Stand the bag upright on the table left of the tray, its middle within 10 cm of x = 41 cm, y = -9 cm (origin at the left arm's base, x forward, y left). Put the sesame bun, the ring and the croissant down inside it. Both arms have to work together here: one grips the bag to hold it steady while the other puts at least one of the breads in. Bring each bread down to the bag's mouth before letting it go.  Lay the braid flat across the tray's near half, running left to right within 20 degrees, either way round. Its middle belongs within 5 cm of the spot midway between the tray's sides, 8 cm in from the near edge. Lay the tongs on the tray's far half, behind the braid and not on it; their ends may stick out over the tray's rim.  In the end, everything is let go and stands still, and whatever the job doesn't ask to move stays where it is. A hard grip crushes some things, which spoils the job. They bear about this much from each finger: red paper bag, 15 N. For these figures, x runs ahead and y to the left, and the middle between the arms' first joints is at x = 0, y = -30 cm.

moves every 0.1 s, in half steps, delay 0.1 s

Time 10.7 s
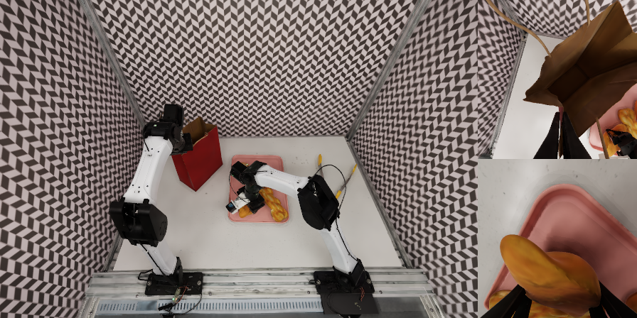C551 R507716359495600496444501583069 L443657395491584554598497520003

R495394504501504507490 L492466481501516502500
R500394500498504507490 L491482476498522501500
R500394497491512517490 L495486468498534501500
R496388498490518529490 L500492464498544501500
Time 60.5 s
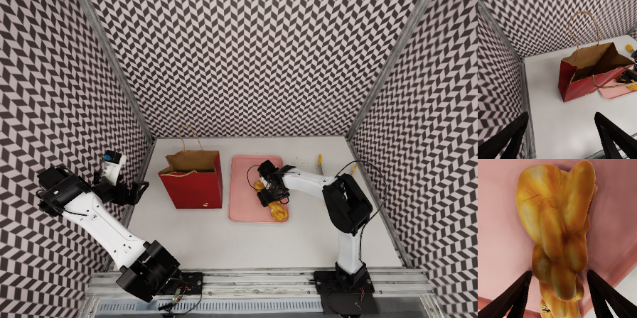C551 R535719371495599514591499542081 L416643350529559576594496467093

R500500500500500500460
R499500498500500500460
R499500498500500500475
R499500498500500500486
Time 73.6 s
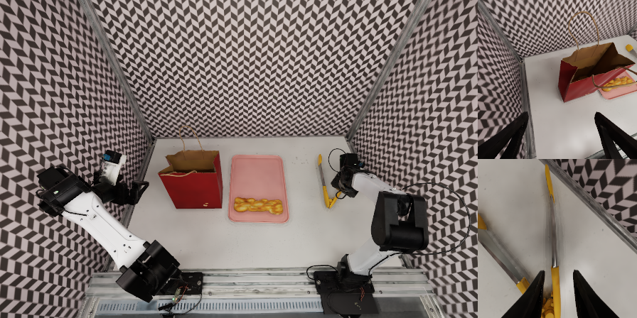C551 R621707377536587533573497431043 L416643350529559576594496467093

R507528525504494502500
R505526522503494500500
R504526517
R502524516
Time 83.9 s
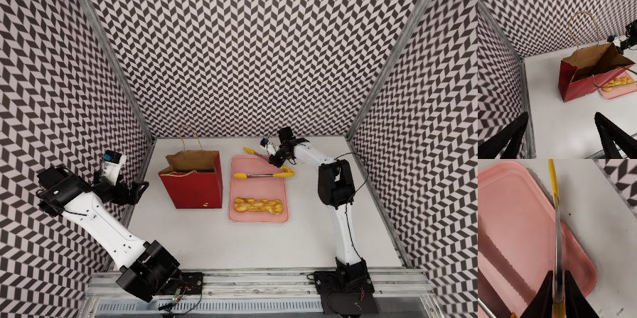C551 R538711424466587536559489580031 L416643350529559576594496467093

R503514490
R504516489
R504516489
R513486482
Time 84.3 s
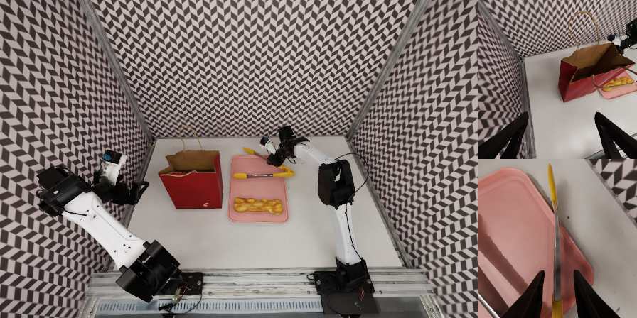C551 R537710424466587537559489580044 L416643350529559576594496467093

R520458474
R536414458500508503500
R548364451503514507500
R537364466509512508500
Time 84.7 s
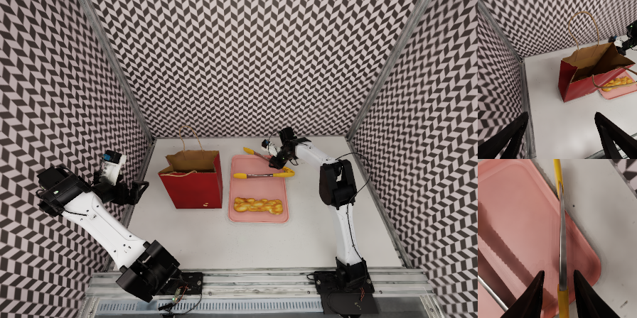C551 R541710419468589531559493580044 L416643350529559576594496467093

R538350470515522516500
R543366455511532520500
R555370438504542525500
R558350441508546527500
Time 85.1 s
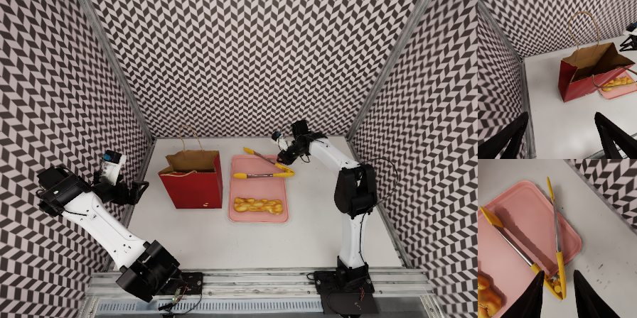C551 R548692413466586538568494573044 L416643350529559576594496467093

R540378463510536522540
R519422479507522515540
R505470491502512509530
R499494493498506504511
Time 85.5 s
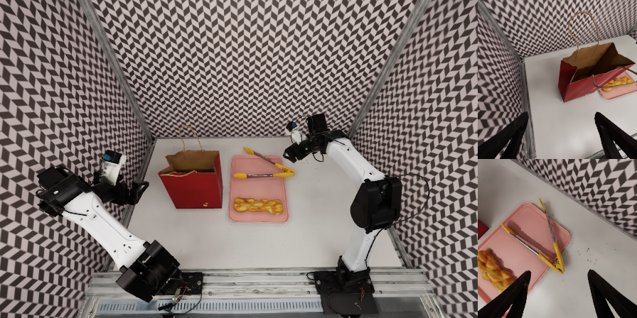C551 R556675408466581548579497561086 L416643350529559576594496467093

R501494494500504503506
R499490496
R500490497
R499486498
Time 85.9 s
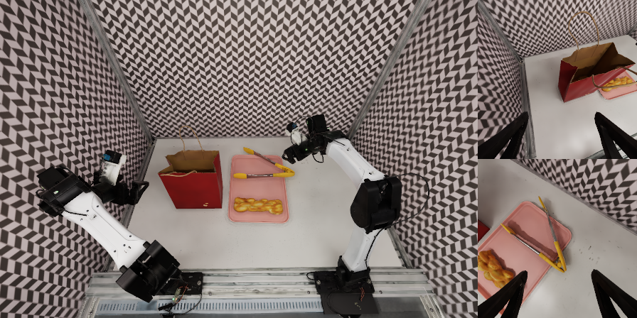C551 R556676407466582547580499560093 L416643350529559576594496467093

R499484498
R500484500
R500486500
R498490501
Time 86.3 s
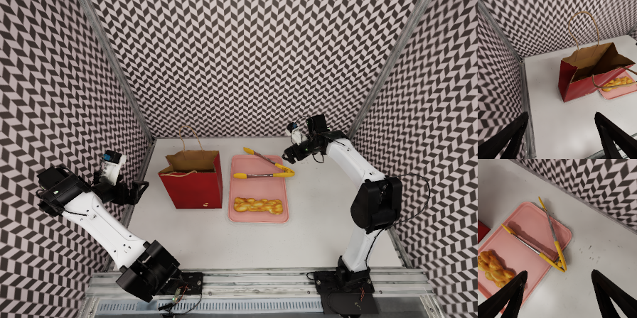C551 R556675407466581547581500559093 L416643350529559576594496467093

R498494501
hold
hold
hold
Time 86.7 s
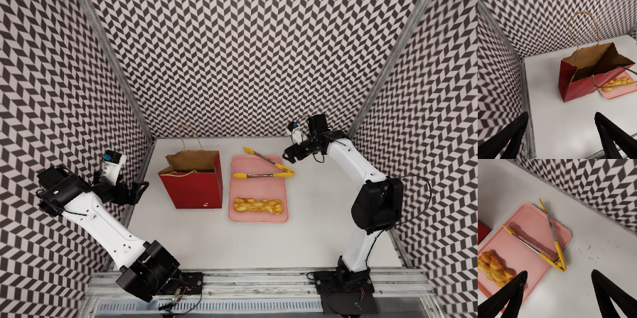C551 R556674407466581548581499559093 L416643350529559576594496467093

hold
hold
hold
hold
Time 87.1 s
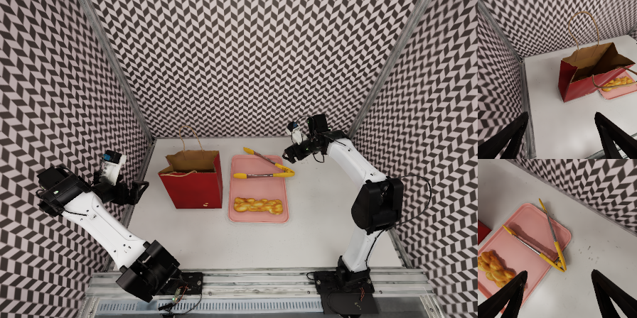C551 R556674407466581548581499559093 L416643350529559576594496467093

hold
hold
hold
hold
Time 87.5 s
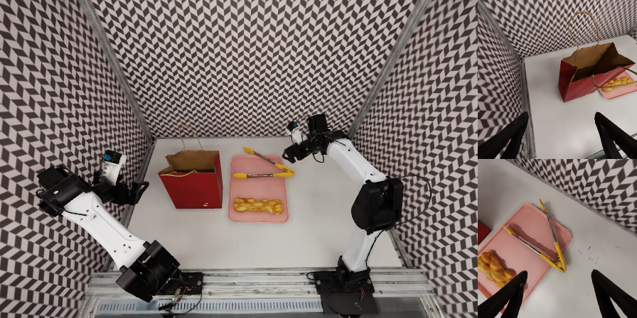C551 R556674407466581548581499559093 L416643350529559576594496467093

hold
hold
hold
hold
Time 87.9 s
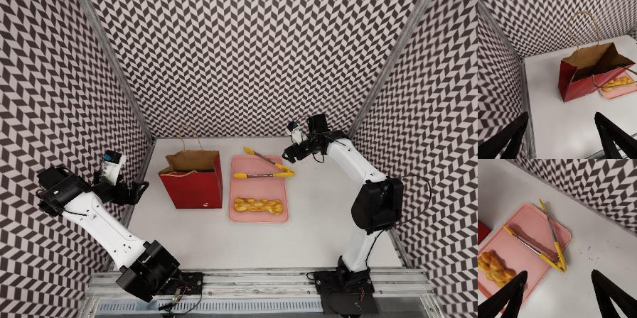C551 R556674407466581548581499559093 L416643350529559576594496467093

done
